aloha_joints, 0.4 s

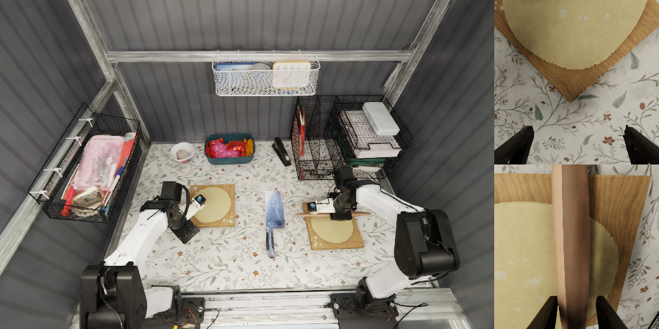R joints 5 92 56 -42 2 -84, 309 -275 52, 20 0 -98, 98 0 20, 35. L joints -3 73 47 -47 -1 44, 259 294 81, 28 -1 -96, -69 -70 -19, 88. Camera -117 65 882, 63 -1 -77, -2 -100 -1
[-0.053, 1.276, 0.815, -0.821, -0.024, 0.766, 1.00, 0.095, 1.599, 0.974, -0.732, 0.031, -1.468, 0.40]

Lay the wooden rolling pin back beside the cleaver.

[-0.053, 1.276, 0.815, -0.821, -0.024, 0.766, 1.00, 0.088, 1.656, 1.019, -0.727, 0.026, -1.486, 0.39]
